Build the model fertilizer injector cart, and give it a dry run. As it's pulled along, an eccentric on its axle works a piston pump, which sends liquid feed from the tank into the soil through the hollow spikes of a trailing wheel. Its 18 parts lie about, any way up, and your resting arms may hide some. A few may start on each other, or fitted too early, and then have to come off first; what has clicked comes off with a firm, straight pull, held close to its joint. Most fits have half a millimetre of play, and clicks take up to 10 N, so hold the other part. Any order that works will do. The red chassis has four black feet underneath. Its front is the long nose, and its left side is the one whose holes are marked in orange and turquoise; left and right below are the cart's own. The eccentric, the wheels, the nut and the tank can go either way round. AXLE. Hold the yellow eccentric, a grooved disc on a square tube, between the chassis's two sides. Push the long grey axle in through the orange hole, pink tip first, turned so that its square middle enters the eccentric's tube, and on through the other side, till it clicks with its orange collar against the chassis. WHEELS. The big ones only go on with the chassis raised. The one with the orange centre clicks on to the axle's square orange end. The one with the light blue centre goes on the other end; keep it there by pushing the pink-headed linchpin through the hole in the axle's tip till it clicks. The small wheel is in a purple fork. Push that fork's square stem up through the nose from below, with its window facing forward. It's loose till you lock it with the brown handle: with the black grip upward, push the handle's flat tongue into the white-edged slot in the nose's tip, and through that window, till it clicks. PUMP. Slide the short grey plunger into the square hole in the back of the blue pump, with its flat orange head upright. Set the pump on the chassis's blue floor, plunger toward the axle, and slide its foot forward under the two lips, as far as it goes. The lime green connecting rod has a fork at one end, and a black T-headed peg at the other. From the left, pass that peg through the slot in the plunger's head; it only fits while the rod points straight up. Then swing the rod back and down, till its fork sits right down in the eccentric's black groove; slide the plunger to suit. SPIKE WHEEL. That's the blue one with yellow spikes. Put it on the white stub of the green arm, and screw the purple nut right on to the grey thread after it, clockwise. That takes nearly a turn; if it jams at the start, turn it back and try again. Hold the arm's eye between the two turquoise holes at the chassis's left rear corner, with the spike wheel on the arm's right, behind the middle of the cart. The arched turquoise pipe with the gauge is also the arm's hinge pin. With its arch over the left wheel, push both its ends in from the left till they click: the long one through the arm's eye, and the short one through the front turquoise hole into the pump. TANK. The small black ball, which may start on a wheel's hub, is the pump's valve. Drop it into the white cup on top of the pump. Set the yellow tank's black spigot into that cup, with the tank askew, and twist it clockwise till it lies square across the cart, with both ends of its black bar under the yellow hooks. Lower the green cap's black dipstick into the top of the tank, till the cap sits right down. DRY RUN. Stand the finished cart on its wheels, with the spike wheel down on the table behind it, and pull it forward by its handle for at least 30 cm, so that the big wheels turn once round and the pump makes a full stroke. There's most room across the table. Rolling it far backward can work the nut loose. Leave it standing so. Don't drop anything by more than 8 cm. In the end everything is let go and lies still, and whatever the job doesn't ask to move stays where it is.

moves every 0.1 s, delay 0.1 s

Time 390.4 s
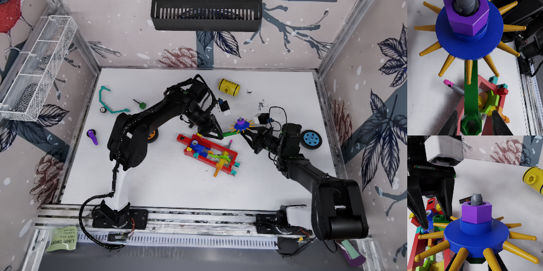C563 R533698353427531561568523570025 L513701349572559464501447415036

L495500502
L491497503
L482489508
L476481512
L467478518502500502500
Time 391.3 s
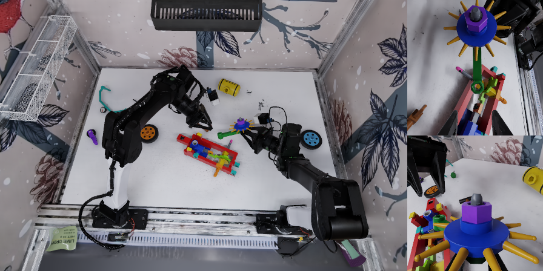C563 R533698353427531561568523570025 L499693356570564468505451413036

L455508511506500518500
L453508512507499519500
L453509513507499519500
L450507514508498519500
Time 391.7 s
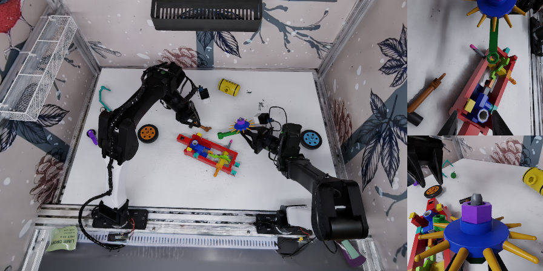C563 R533697353427531561568523570025 L488695360560575473512458410036

L448503516509498520500
L450502515509499519500
L449502516509499519500
L448504515509498520500
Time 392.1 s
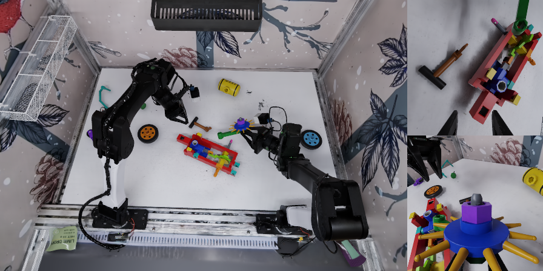C563 R533697353427531561568523570025 L475696366549585481520468407036

L450504514508498519500
L449505515509498520500
L447507515508498520500
L449509514508498520500
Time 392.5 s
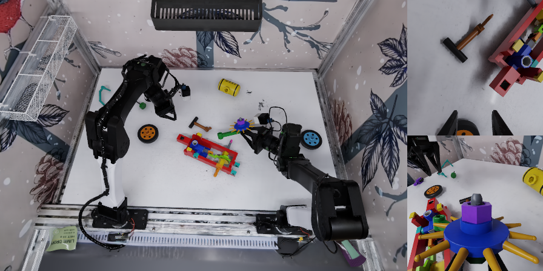C563 R533697353427531561568523570025 L462697371535593491526481405036

L447512515508498520500
L447514516508498520500
L448513517508498520500
L447513518509498520500
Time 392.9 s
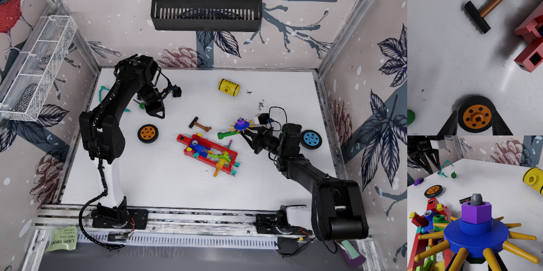C563 R533697353427531561568523570025 L449701375520598498530492405036

L447513518509498520500
L448513518509498520500
L447513519510498520500
L447513520510498520500
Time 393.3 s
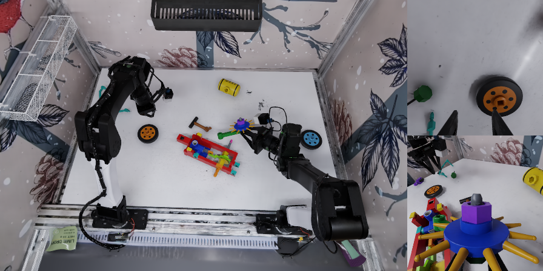C563 R533697353427531561568523570025 L437705379504600506532504405036

L447512520510497520500
L448511521510497520500
L451509519510497519500
L456507517509498517500
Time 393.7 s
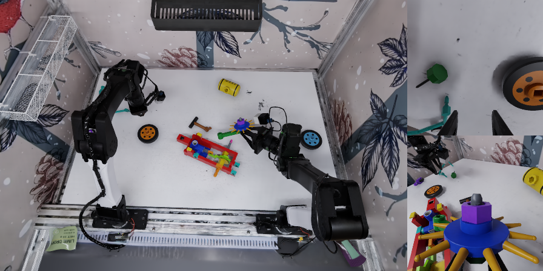C563 R533697353427531561568523570025 L424710384489598514532517407036

L462504516508498515500
L471501513507498511500
L475500511506498510500
L477502508504498509500
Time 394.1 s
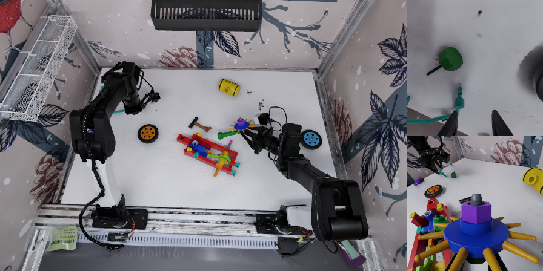C563 R533697353427531561568523570025 L418712388481596520530525408036

L477501506504498509500
L477502506503498508500
L478502504503497508500
L479501505503497508500
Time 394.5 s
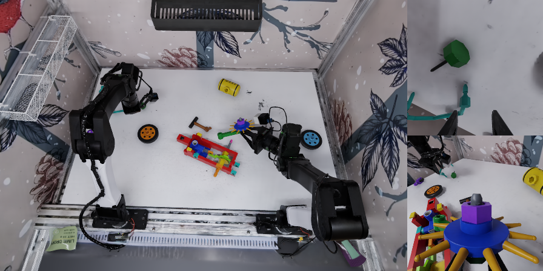C563 R533697353427531561568523570025 L414713389476595522529529409036

L479502504503497507500
L480502504502498507500
L482501503502498506500
L485500502501498505500
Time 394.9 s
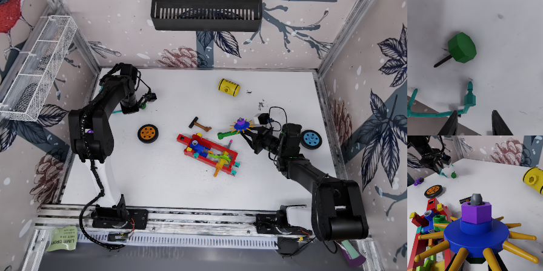C563 R533697353427531561568523570025 L412713391474593524529532410036

L488501501501498504500
L489501500501497504500
L488501500501497504500
L488500499500497504500
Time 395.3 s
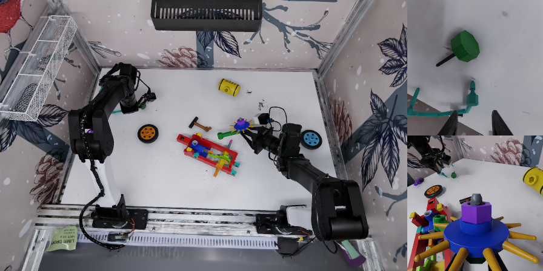C563 R533697353427531561568523570025 L411714391473593525528532410036

L490500500500498503500
L493500500
L497500501
hold
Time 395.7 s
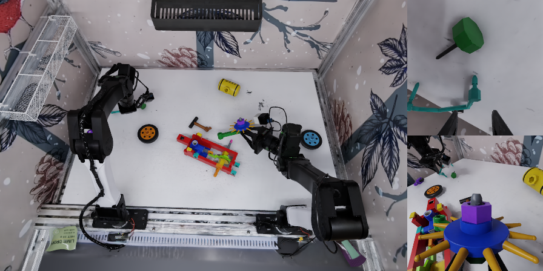C563 R533697353427531561568523570025 L409713391470592524529533410036

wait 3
L500505501
L498509502
L496514503
L495519503
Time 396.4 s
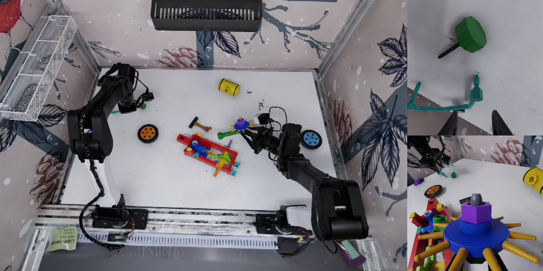C563 R533697353427531561568523570025 L408713392470592526529535411036

L494523502
L496522501
L498523500497500500500
L498522499497500499500
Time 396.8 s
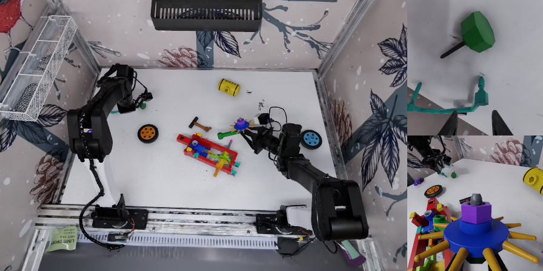C563 R533697353427531561568523570025 L407715393469591527529536411036

L498523499497500499500
L498522499497500499500
L498522499496500499500
L499521499496500499500
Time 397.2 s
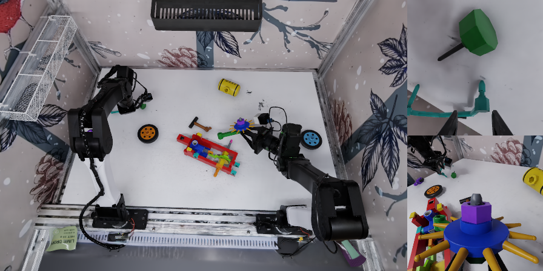C563 R533697353427531561568523570025 L406718394469591527530536412036

L499519498496501499500
L500516499
L500514499
L501514498
